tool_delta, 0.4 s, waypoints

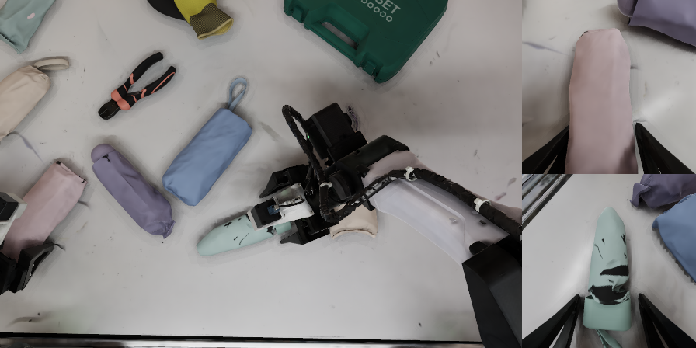R 27 722 84, -61 75 -26, -38 0 92, 77. L -380 718 50, 33 82 46, 84 -4 -54, 75. Camera 737, 0 98 21, 100 0 0

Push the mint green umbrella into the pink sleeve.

R499500500500499501501 L501495500503500502501
